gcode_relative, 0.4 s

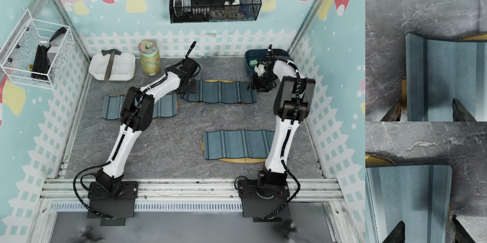R 488 -343 32, 21 22 -95, -4 -97 -24, 49. L 495 -9 26, 41 -15 -90, -7 -99 13, 53. Camera -169 4 902, 48 1 -88, -1 -100 -2

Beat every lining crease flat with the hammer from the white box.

T1 G91 G1 X-10.3 Y-8.3 Z48.0 A0.1 B0.2 C0.0 S50.1
T2 G91 G1 X-16.7 Y6.9 Z55.3 A0.0 B0.0 C0.0 S54.4
